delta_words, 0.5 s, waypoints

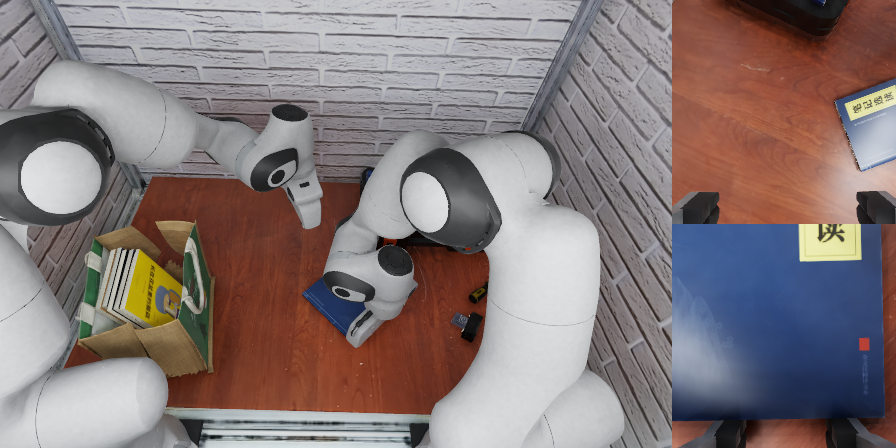R 126 879 400, -1 100 0, 71 1 70, 43. L -75 705 618, 0 100 0, 42 0 -91, 77. Camera 891, 2 78 63, 100 -3 0

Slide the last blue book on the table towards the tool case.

R left 7 up 5 away 10 cw 2 open 2 L right 0 open 1
